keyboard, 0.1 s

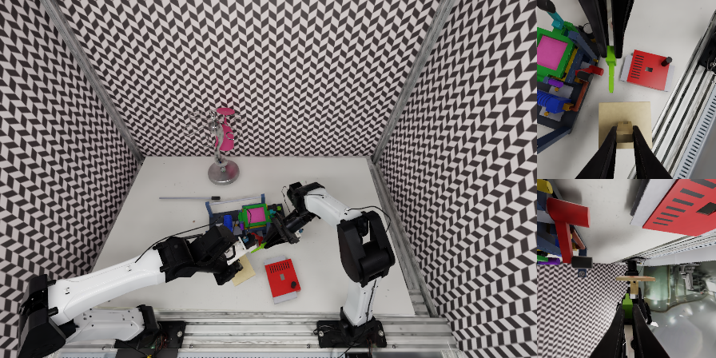R -12 738 338, -78 48 -41, 47 1 -88, 11. L -100 739 270, 44 86 25, 50 0 -87, 20. Camera 880, -1 77 63, 100 1 0

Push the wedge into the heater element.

R> d7 r2 w8 e2 x11 L> a3 f11 s7 x12
